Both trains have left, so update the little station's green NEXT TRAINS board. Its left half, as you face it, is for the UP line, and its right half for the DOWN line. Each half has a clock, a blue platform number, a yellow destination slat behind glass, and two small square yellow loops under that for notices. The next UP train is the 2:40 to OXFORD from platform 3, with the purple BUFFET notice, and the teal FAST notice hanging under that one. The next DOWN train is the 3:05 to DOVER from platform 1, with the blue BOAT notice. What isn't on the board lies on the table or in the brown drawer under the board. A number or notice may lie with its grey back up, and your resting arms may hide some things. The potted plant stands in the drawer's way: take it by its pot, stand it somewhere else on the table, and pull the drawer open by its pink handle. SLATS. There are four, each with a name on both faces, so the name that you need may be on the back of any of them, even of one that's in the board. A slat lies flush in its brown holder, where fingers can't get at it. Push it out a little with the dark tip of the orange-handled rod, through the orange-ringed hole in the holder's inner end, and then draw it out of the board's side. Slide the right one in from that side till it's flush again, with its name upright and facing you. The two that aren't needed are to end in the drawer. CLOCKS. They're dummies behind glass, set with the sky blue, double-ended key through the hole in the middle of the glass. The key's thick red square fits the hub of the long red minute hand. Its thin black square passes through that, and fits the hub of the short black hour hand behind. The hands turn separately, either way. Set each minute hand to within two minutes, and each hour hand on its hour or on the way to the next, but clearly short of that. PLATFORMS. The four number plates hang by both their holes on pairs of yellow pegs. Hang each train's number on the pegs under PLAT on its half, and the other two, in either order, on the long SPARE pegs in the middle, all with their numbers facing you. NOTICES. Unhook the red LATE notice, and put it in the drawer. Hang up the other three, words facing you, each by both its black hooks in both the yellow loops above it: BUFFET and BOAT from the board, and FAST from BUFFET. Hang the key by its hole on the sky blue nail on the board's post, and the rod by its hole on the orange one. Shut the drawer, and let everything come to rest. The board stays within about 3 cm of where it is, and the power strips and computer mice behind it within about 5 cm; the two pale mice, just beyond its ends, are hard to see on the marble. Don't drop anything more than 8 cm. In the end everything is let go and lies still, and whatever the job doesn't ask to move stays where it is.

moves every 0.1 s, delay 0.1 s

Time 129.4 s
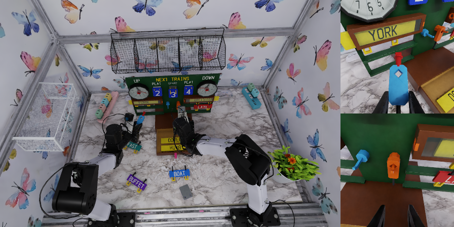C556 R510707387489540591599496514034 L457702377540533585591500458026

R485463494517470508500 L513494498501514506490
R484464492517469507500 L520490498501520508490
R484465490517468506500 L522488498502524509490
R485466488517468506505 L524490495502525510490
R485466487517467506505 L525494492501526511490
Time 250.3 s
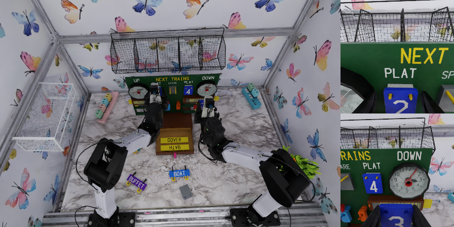C556 R534670385497499600600501503043 L479670404494497600600499506059

L502505503
L502505501
L502505500
L502505500
L502505500
L502505500
L501504500
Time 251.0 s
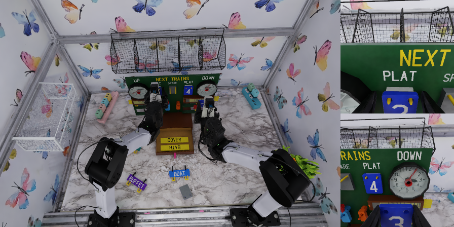C556 R534670385497499600600501503043 L479670406495498600600500505059

L501502500
hold
hold
hold
hold
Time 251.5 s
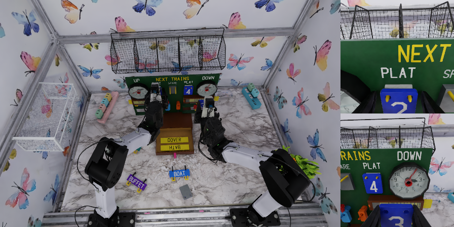C556 R534670385497499600600501503043 L480672406496499600600501504059

L500499500501500499473
L500499500501500499473
L500499500501500499485
L500499500501500499489
L500499500501500499489
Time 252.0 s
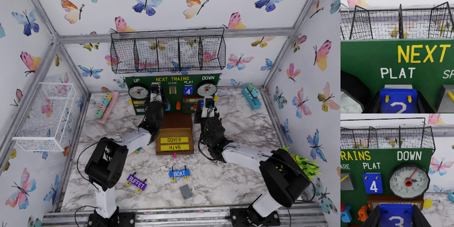C556 R534670385497499600600501503043 L480671406496499600600500504044

L499499500501500499489
hold
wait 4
L501500495
L502500490
L504500477
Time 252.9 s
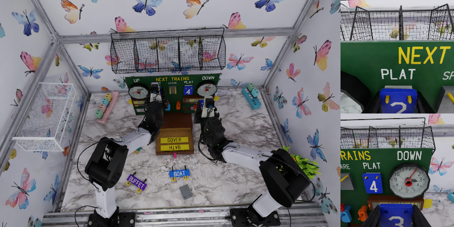C556 R534670385497500600600501503043 L480671406496499600600499504044

L505499466
L513499459
L522497460498499501490
L525490464
L515488473
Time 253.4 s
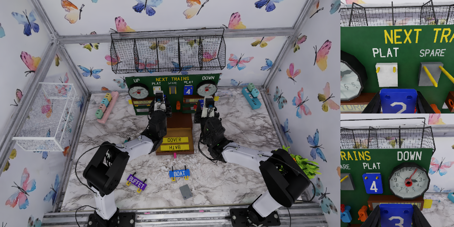C556 R534670385497499600600501503043 L486674395499500600600500501044

L510489484500496500490
L510491492500497500490
L510491497500497500490
L513492499
L514498499
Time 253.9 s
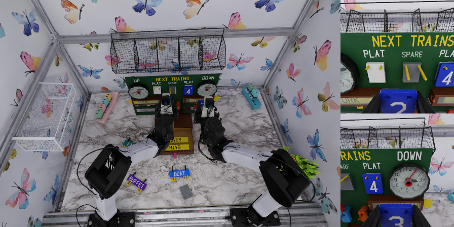C556 R534670385497499600600501503043 L493671391497498600600499503044

L513505499497498502490
L511506499496498503490
L511504500497498502490
L511503499497499502490
L510504499497499502490
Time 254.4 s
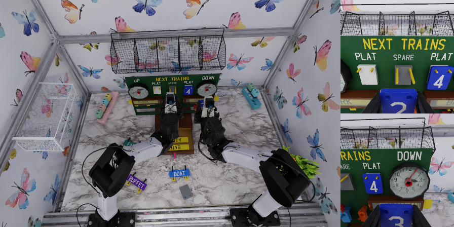C556 R534670385497499600600501503043 L497670392497498600600498503044

L507505499497499503490
L505504499498499503490
L503503498498499502490
L503503498498499502490
L503501498
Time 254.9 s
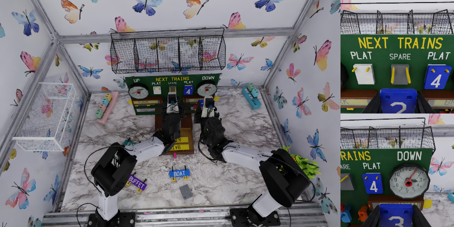C556 R534670385497499600600501503043 L498671392496498600600498504044

L503502498
L503502498
L502502499
hold
hold
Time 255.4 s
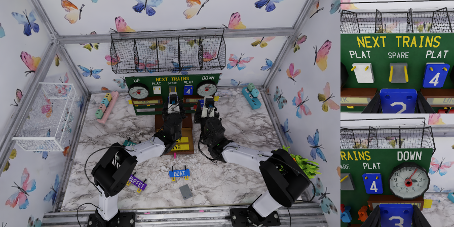C556 R534670385497499600600501503043 L499671392496500600600499504044

hold
hold
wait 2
L499500503499500500490
L499500506499499501490
L499500509498499501490
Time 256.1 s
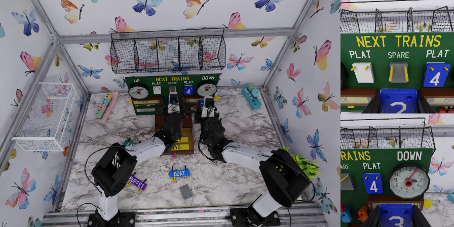C556 R534670385497499600600501503043 L499671392496500600600500504044

L499502509497498501490
L498503509497498501490
L496504507
L495504506
L494503505
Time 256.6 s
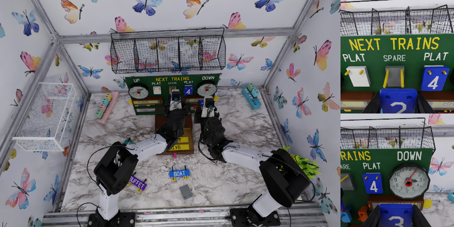C556 R534670385497499600600501503043 L501671394495502600600501505044

L495502505
L495500505
L495500505
L495500504
L495501504
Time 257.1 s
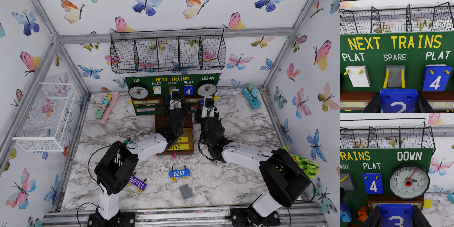C556 R534670385497499600600501503043 L501671395495503600600502505044

L496501503
L496501503
L497500502
L498500502
hold
hold
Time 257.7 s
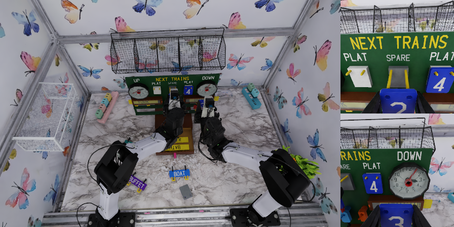C556 R534670385497499600600501503043 L499672396493503600600501507044

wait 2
L500500502
L500499505
L499500507
L499500507
L500501504
L500501502
hold
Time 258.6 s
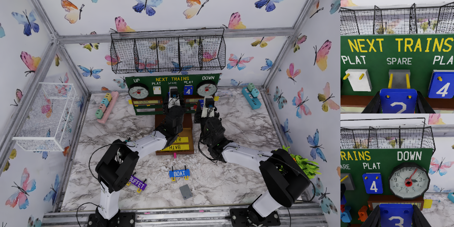C556 R534670385497499600600501503043 L499671398493503600600501507044

hold
L500501503
L500501505
L500501507
L500501508
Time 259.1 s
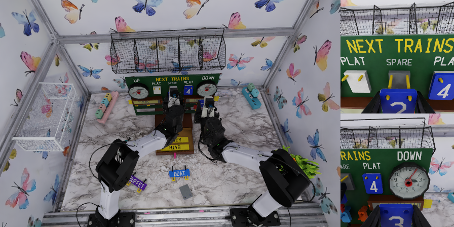C556 R534670385497499600600501503043 L499671399493503600600501507044

L500501508
L500501508
L501501507
L500501507
L500501507
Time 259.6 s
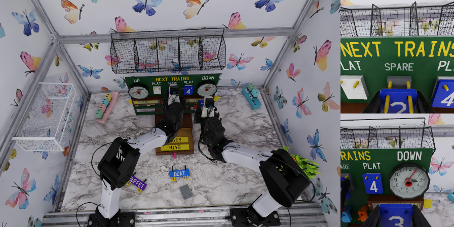C556 R534670385497499600600501503043 L499671402493503600600501507044

L500501507
L501501505
L501501503
hold
hold
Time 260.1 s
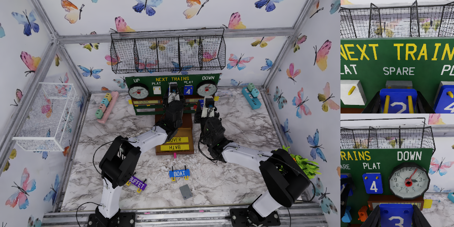C556 R534670385497499600600501503043 L499671405493503600600501507044

hold
L500501500500501500514
L500501500500501500512
L500501500500501500509
hold
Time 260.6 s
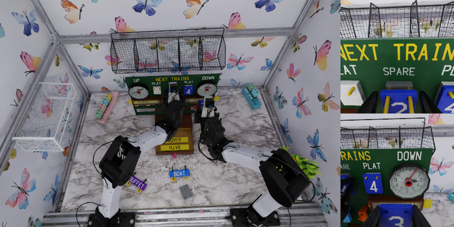C556 R534670385497499600600501503043 L499671405493503600600501507055

hold
hold
L502500490
L503500481
L503500481
L501491479
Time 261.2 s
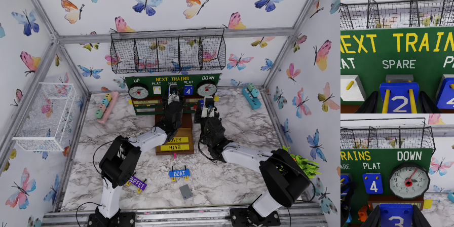C556 R534670385497499600600501503043 L499675404494506600600503506055

L500479478504500497500
L497476478505499496500
L496474480505498496500
L497475482505498496500
L496478483505498496500
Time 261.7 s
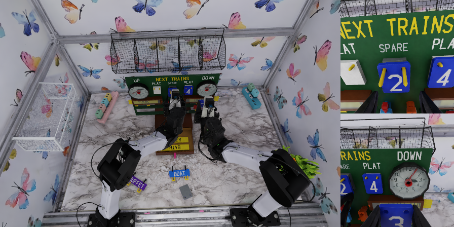C556 R534670385497499600600501503043 L500677398495507600600504504055

L496479483504498496500
L496479483504498496500
L496478485504499496500
L496479488504499496500
L496480491504499496500
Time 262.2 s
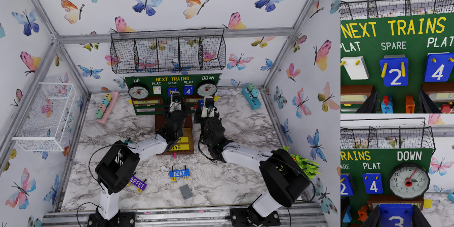C556 R534670385497499600600501503043 L500676394495507600600505504055

L496481492504498496500
L496481492504499496500
L496481492504499496500
L497483494504499497500
L498487496503499497500
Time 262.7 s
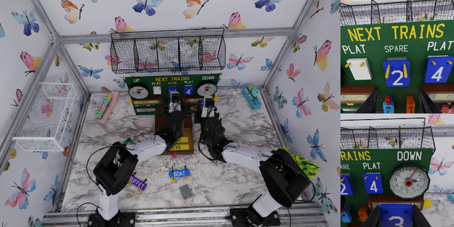C556 R534670385497499600600501503043 L500674393495505600600503505055

L499496498
L500502500
L500504500
L501503500
L501503500
L501503501
L501503501
L501502501
L501502501
L501502501
L501502501
L492511495493497497500
L484520488486494493500
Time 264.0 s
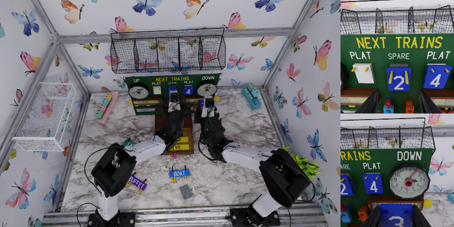C556 R534670385497499600600501503043 L499671392494503600600500506055

L476526481481491490500
L472526475479489487500
L469529471478487487500
L468535468477487487500
L467539466476486488500
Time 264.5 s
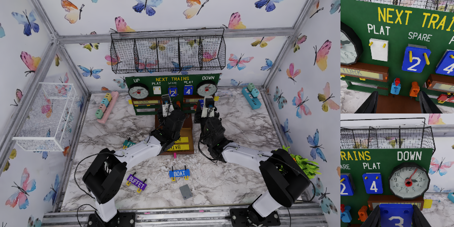C556 R534670385497499600600501503043 L492678385487524596598487517055

L465539465476486488500
L473530472481490492500
L475529470481490492500
L475529467480491491500
L479524472484492493500
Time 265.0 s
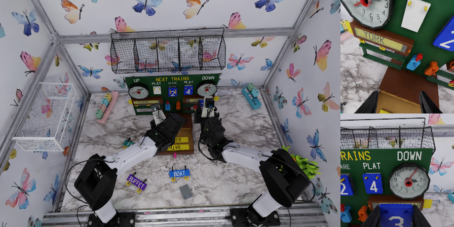C556 R534670385497499600600501503043 L484688375480548585592479533055

L476524469483492492500
L474525466482490491500
L476523470484491493500
R485498500 L477521470484492494500
R470497501 L477522470484492494500
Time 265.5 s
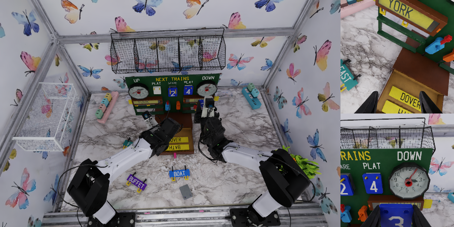C556 R534670385497499600600501503043 L478696364480565574585475545055

R457496502 L476523467483492493500
R469499500 L480517474487493495500
R474501502 L481517472487493495495
R473501503498503499490 L480518470486493495495
R464499506498503499490 L477521465484492494500
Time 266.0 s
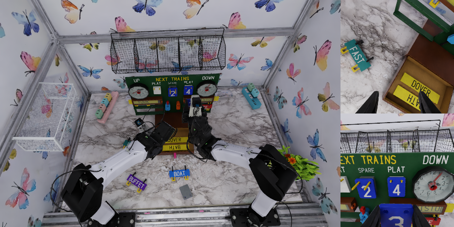C556 R520667385494498600600503506043 L474702355482577562579474555052

R472502502498502498490 L481516473487494496500
R473503502498502498490 L482516472487494495500
R473505505498503498490 L481518468486494495500
R464503508498503498490 L477521462484492494500
R472504504498502498490 L482515471487494496500
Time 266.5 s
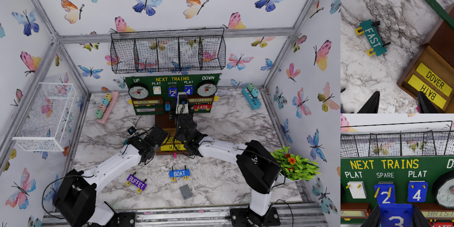C556 R506666387495498600600504505043 L468707345486586549572475565051

R472506504498501497490 L483515470487494495500
R472507507498502497490 L483517466486494495500
R463506512498502498490 L479521459483493494500
R473508507498502497490 L483515468486494496500
R475513511498501497490 L484515467486494495500
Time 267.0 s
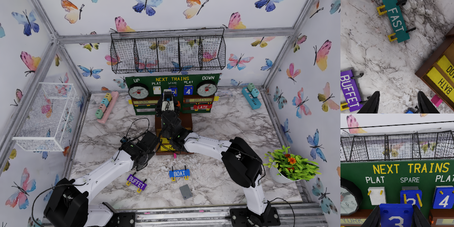C556 R491665390495498600600504505043 L463713334491593536565478573051

R477516518498502497490 L483517463485494494500
R474516524498502497490 L480519457483493494500
R481516517497502496490 L484514466486495496500
R492513508497502496490 L488512469488496497500
R500509503498501497490 L489512471489496497500
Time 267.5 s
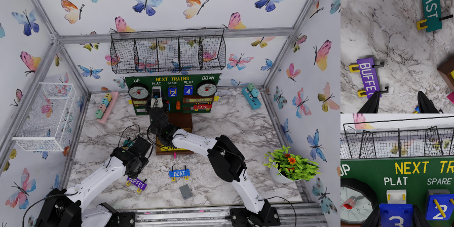C556 R481668396495498600600504505043 L459717324498597524558482580051

R502505501 L487512471489496498500
R501505501 L487510474489496498500
R500505500 L489508477490497499500
R500505501 L490508479491497499500
R501505501 L491507479492498500500
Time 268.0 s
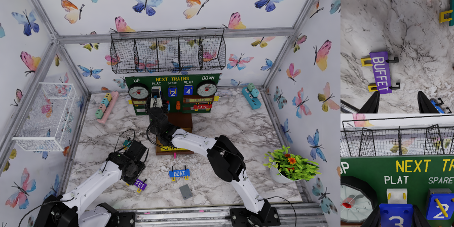C556 R481669397495499600600503505043 L457720317502599516554485583051

R500505500 L490507480492498500500
R500505500 L490506481492498500500
R500504500 L490507481492497500500
R500504501 L492506484493498501500
R500503500 L493505486494499502500
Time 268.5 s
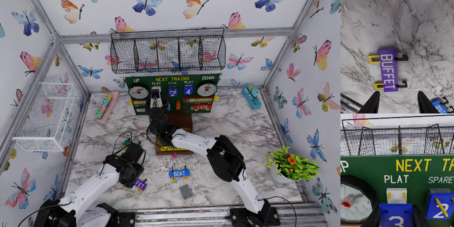C556 R481669397496499600600502504043 L456722314505599513552486584051

L493504488494499502500
L493503489494499502500
L493503489495499502500
L493503489495499502500
L494503491496500502500
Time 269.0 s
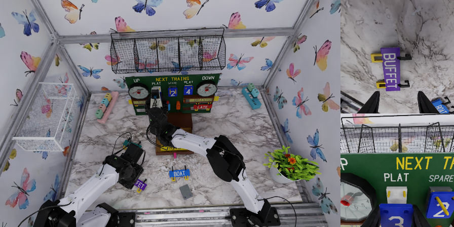C556 R481670397496499600600502504043 L456722313505599511551488585051

L495502493497500502500
L497501496
hold
hold
hold
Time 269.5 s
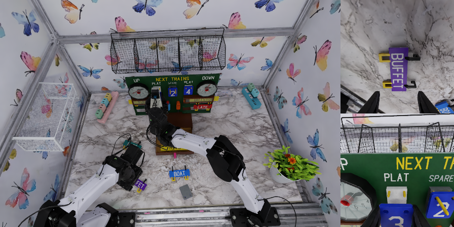C556 R481670397496499600600502504043 L454723311504600508551491585051

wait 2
R500500504
R500500507
R500500509
R500499512
R500497511
R499496509
R498496507
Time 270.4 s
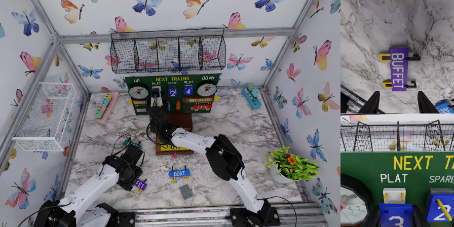C556 R482671399497500600600501503043 L454723310504600508551491585051

R497497505
R497497505
R497497505
R497497506
R497497505
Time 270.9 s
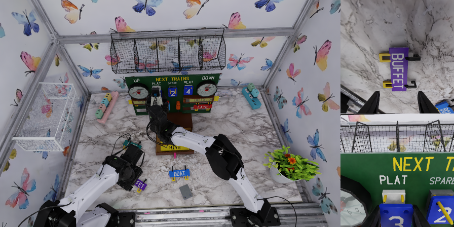C556 R482671400498500600600501502043 L454723311504600508551491585051

R497497505
R497497504
R497496503
R497497503
R498498502
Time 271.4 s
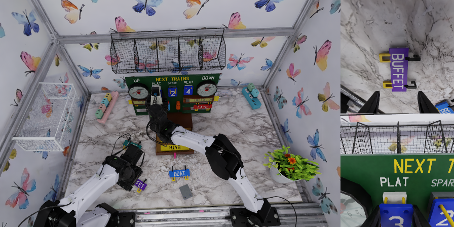C556 R481670401497500600600501503043 L454723311503600508551491585051

hold
hold
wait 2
R500501502
R500501504
R500500506
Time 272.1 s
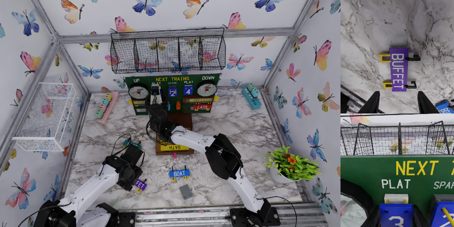C556 R481670401496499600600502504043 L454723311503600508551491585051

R501500507
R501499507
R500500507
R500501505
R499500502
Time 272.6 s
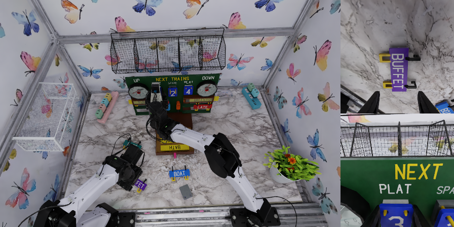C556 R481670404496499600600502504043 L454723311503600508551491585051

hold
hold
R500500500500500500514
R500501500499500500512
R500500500500500500509
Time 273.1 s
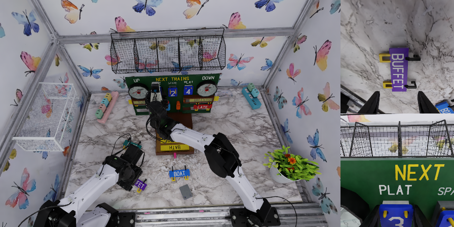C556 R481670405496500600600501504050 L454723311503600508551491585051

hold
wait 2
R499501491
R499501482
R500501482
R501494479
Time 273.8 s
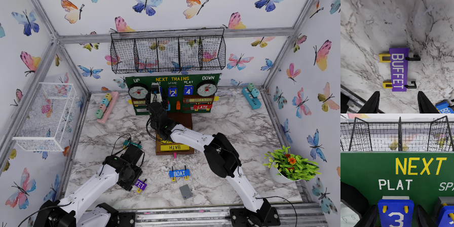C556 R480674404496501600600499504055 L454723311503600508551491585051

R502479477503500503500
R505473477504501504500
R507469478504502505500
R507468481504502506500
R508471482504502505500
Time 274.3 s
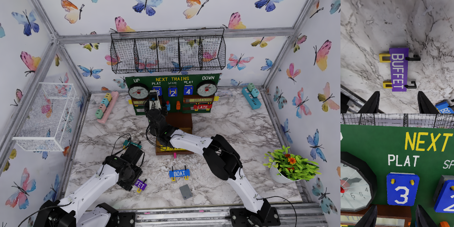C556 R479677398494504600600497506055 L454723311503600508551491585051

R508474483504502505500
R507476483504502504500
R507476484503502504500
R507475487503502504500
R507474489504502505500
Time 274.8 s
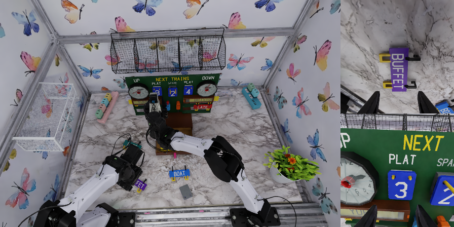C556 R479677395494503600600497506055 L454723311503600508551491585051

R507474491504502505500
R507476491503502504500
R507476491503502504500
R507477491503502504500
R506478493503502504500
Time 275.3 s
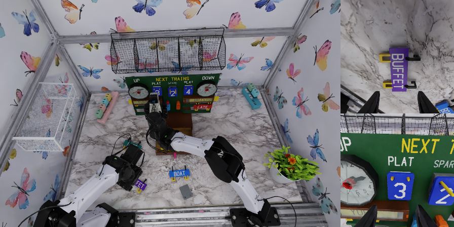C556 R480675394495502600600498505055 L454723311503600508551491585051

R504485495502501503500
R502495498
R500504500
R499506501
R499506501
